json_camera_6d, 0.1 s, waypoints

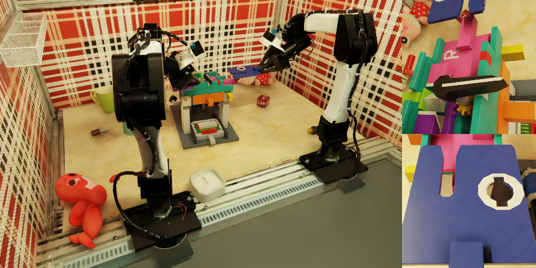R 229 -244 1037, -82 55 15, -25 -59 77, 18. L -24 -193 914, 68 9 73, 34 84 -42, 54. Camera 640, 0 -82 -58
{"right": {"position": [0.229, -0.244, 1.037], "rotation": [-0.508, -0.596, -0.622, -0.251, -0.588, 0.769], "gripper": 0.018}, "left": {"position": [-0.024, -0.193, 0.914], "rotation": [0.647, -0.531, -0.547, 0.338, 0.843, -0.418], "gripper": 0.054}}

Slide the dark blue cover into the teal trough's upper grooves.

{"right": {"position": [0.224, -0.241, 1.032], "rotation": [-0.480, -0.632, -0.609, -0.248, -0.568, 0.785], "gripper": 0.000}, "left": {"position": [-0.039, -0.195, 0.914], "rotation": [0.636, -0.501, -0.587, 0.360, 0.865, -0.349], "gripper": 0.050}}
